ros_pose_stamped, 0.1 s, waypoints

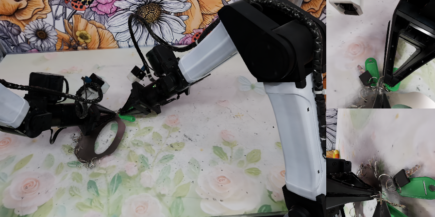R 339 52 34, 0 83 -56, 29 -54 -79, 1. L 332 92 31, 43 -75 -50, -85 -52 6, 2. Camera -137 -39 512, 71 -3 -71, -6 -100 -2
right_pose: {position: {x: 0.3394, y: 0.0524, z: 0.0340}, orientation: {x: -0.874, y: -0.131, z: -0.069, w: 0.463}}
right_gripper: {position: 0.0013}
left_pose: {position: {x: 0.3325, y: 0.0923, z: 0.0310}, orientation: {x: 0.762, y: -0.411, z: 0.424, w: 0.266}}
left_gripper: {position: 0.0022}

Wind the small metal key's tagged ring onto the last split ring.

right_pose: {position: {x: 0.3379, y: 0.0526, z: 0.0277}, orientation: {x: -0.875, y: -0.126, z: -0.072, w: 0.461}}
right_gripper: {position: 0.0000}
left_pose: {position: {x: 0.3307, y: 0.0928, z: 0.0265}, orientation: {x: 0.763, y: -0.412, z: 0.421, w: 0.266}}
left_gripper: {position: 0.0000}
